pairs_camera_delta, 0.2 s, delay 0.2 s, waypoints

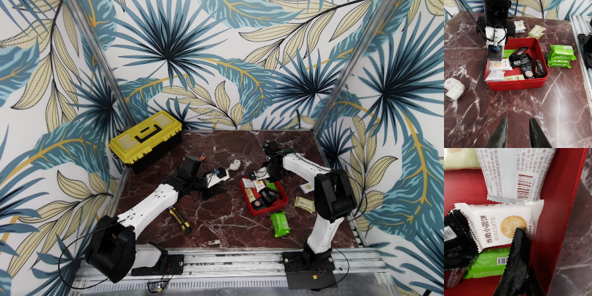R 231 148 964, -6 46 88, -29 -86 43, 13. L 5 168 790, 82 24 53, 18 76 -63, 22. Camera 895, 2 -62 -78

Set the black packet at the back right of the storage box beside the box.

R: position x=-4 y=-27 z=-33 rotation rx=+0.3 ry=+0.6 rz=+0.3 grip=-2 | L: position x=+0 y=+0 z=+0 rotation rx=+0.5 ry=+0.0 rz=+0.3 grip=+1
